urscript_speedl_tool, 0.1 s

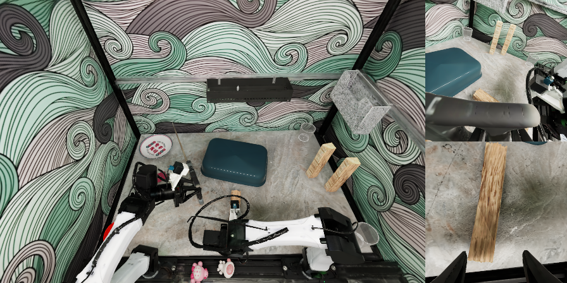R 68 789 252, 10 85 51, 99 -10 -2, 66. L -79 648 357, 92 26 28, 35 -27 -90, 27. Camera 897, -2 74 67, 100 3 0

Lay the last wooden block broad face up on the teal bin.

speedl(in_tool([-0.045, -0.027, 0.000, 0.05, 0.07, 0.19]), a=5) # right
rq_move(76) # right
speedl(in_tool([0.000, 0.000, 0.000, 0.00, 0.00, 0.00]), a=5) # left
rq_move(255) # left
